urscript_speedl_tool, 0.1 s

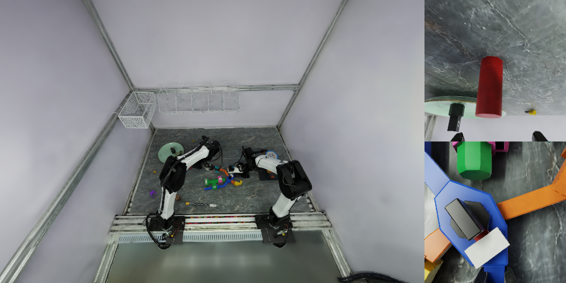R 151 863 385, -53 85 -5, -11 -1 99, 13. L -138 796 444, -57 80 19, -27 5 -96, 48. Camera 889, -1 78 62, 100 1 0

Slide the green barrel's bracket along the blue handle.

speedl(in_tool([0.000, 0.000, 0.000, 0.00, 0.00, 0.00]), a=5) # right
rq_move(255) # right
speedl(in_tool([0.011, -0.017, 0.004, 0.03, -0.17, 0.10]), a=5) # left
rq_move(127) # left
